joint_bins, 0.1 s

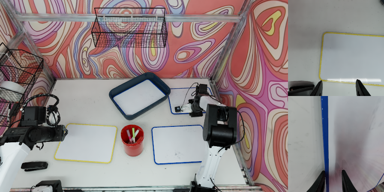R joints -9 117 78 -29 -5 -103, 453 -365 19, 38 2 -93, 92 8 38, 29. L joints 2 56 53 -57 0 2, 238 309 172, 49 0 -87, 1 -100 0, 52. Camera -120 -74 868, 63 0 -77, -1 -100 0

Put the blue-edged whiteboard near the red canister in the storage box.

130 138 142 123 130 134 78 128 128 128 128 128 128 136
